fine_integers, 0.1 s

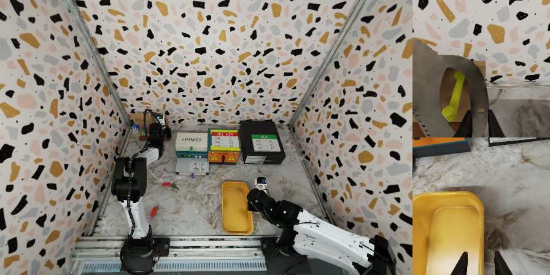R 187 -178 100, 61 10 -78, -3 -99 -15, 30. L 585 283 173, 96 -1 -28, -1 -100 1, 18. Camera -100 59 905, 63 -2 -78, -1 -100 2
18727,-17751,9983,-28478,1179,-9719,2996,58512,28276,17269,25030,-69,18815,1810

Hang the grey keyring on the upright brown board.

18723,-17758,9970,-28504,1172,-9703,2978,58503,28262,15130,25402,-92,18347,508
